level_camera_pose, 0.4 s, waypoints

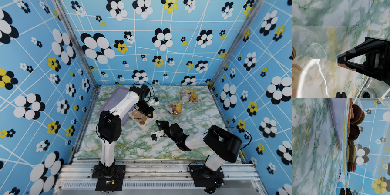R 76 779 411, -61 25 75, -19 -97 16, 2. L 31 726 423, 48 85 -21, 56 -49 -67, 2. Camera 886, 0 77 63, 100 1 0
R519695353439525575481403516002 L508681356548585479556451433002

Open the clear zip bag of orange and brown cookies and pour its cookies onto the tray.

R520694353439522576482403514000 L508680356552583477554448434000
